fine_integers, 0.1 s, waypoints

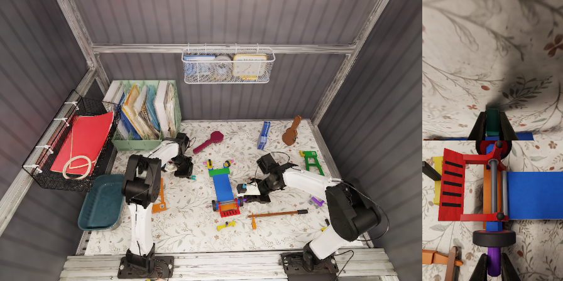R 238 -99 52, -9 55 -83, 99 15 -1, 13. L 378 163 20, -6 -24 -97, 99 -16 -2, 12. Camera -107 67 894, 63 -1 -78, -2 -100 0
23849,-9927,5199,-17247,-19993,-5136,1328,37778,16285,1960,22654,19319,-3022,1208

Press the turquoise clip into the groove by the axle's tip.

23913,-9974,5208,-17314,-20052,-5041,0,37655,15964,5212,23283,16931,-2659,0
